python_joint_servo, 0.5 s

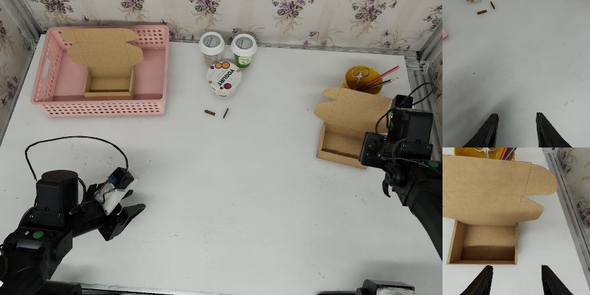R joints -6 73 45 -23 11 5, 331 -359 129, 60 -24 -76, -26 -96 9, 50. L joints -8 52 19 -17 32 31, 220 186 83, 48 -59 -65, -77 -64 1, 40. Camera -24 -2 842, 44 0 -90, -1 -100 0
right.servo_j([-0.096, 1.279, 0.783, -0.407, 0.198, 0.084])
right.gripper.move(0.050)
left.servo_j([-0.137, 0.902, 0.331, -0.294, 0.559, 0.535])
left.gripper.move(0.040)

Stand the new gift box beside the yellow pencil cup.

right.servo_j([-0.099, 1.264, 0.798, -0.428, 0.200, 0.097])
